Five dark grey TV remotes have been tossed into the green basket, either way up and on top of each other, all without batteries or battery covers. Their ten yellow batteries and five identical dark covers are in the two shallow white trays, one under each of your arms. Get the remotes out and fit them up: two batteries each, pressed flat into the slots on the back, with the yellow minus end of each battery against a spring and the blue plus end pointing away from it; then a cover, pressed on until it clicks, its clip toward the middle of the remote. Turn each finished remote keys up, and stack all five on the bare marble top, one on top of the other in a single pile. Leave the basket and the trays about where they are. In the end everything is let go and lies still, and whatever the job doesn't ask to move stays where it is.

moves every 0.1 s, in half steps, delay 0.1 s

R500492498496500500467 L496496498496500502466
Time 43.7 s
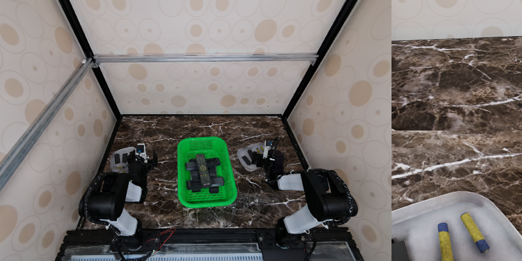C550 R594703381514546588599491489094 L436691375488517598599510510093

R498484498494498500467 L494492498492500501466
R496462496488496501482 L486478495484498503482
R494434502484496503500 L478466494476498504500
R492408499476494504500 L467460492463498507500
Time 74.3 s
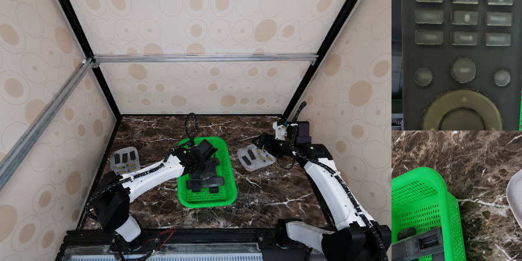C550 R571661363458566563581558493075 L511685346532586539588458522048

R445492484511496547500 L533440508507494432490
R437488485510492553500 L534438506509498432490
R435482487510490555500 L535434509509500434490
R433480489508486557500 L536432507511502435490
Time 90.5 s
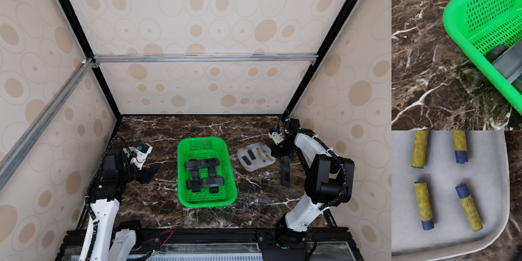C550 R604700376496596527597497526023 L456667343544557569584501445074

R473508506502482502500
R473512508502484504500
R471512508502484504500
R477516508504488504500
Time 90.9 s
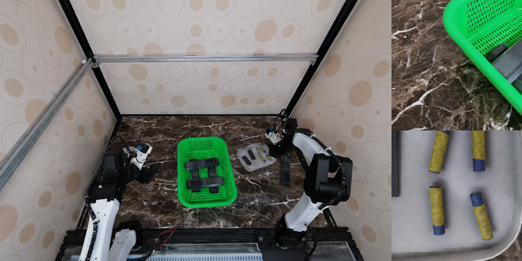C550 R602701376494596526595497532023 L456667343544557569584501445074

R479516509504490504500
R483516507504494504500
R484516501502494504500
R484514499502496504500
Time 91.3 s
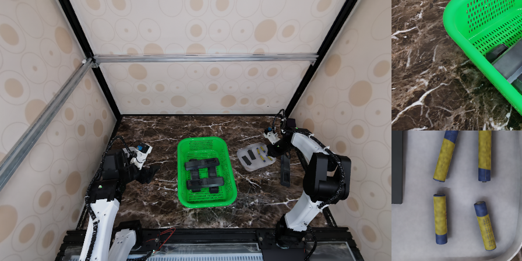C550 R602702378494596527594497534023 L456667343544557569584501445074

R484512497502496504500
R484510497
R484510497
R488506499
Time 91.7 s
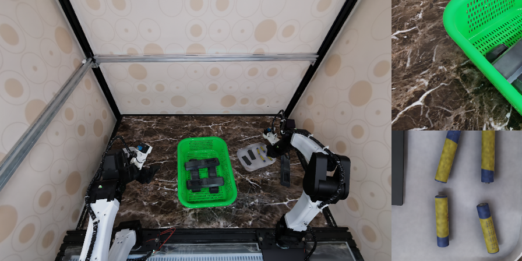C550 R601703377493596527594498535023 L456667343544557569584501445074

R492500501
R498498502
hold
hold
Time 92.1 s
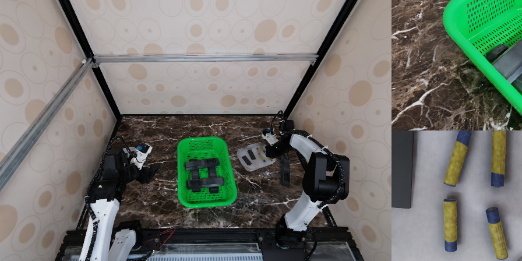C550 R600704378491596527593498536023 L456667343544557569584501445074

hold
R500510500
R498522500
R498544502498498500500
R498554506
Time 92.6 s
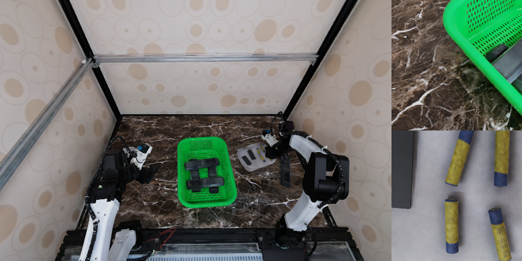C550 R599706377491596527593498536023 L456667343544557569584501445074

R499558508
R500554506496498500500
R499544508
R499534510498498500500
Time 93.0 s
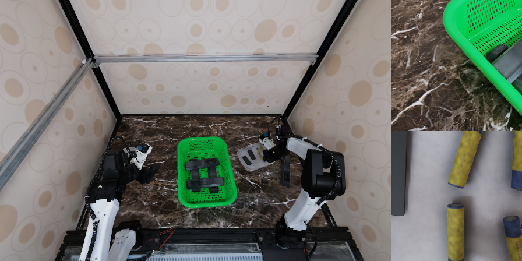C550 R599714377491596525593499537023 L456667343544557569584501445074

R500530506
R500526502496500500500
R500526500
R500526500494500500500
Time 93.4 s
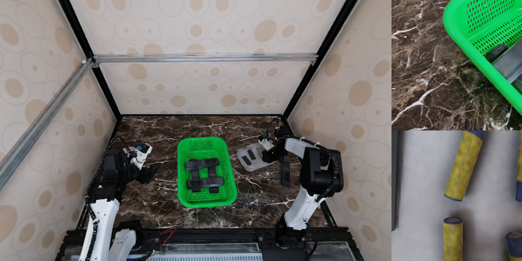C550 R599717378491596525593499537023 L456667343544557569584501445074

R500528498492500499500
R500526498494500500500
R502520500
R502512502
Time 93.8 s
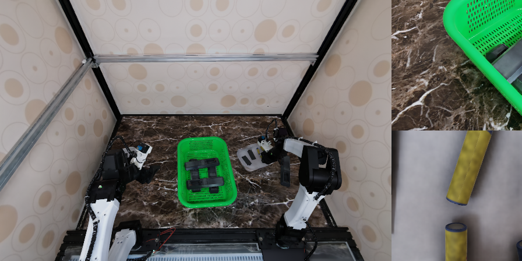C550 R599719378490597523593500538023 L456667343544557569584501445074

R502512500
R502512496
R502512496
R500512496
